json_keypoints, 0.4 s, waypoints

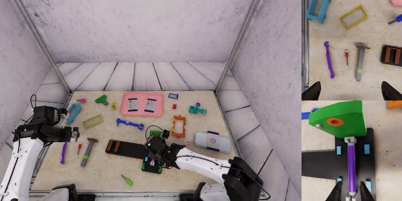R 219 -99 88, 50 16 -85, -20 -93 -30, 26. L 249 334 212, 45 0 -89, 0 -100 -1, 90. Camera -133 -67 892, 66 0 -75, 0 -100 0
{"right": {"points": [158.0, -118.6, 190.0, 223.1, -77.9, 94.9, 213.9, -120.7, 81.4]}, "left": {"points": [194.9, 333.1, 319.5, 248.9, 278.8, 212.2, 249.3, 388.4, 212.8]}}

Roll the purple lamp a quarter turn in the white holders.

{"right": {"points": [148.7, -153.9, 166.5, 220.9, -82.2, 98.9, 214.2, -117.7, 69.9]}, "left": {"points": [194.9, 332.9, 319.4, 248.9, 278.6, 212.0, 249.1, 388.2, 212.7]}}
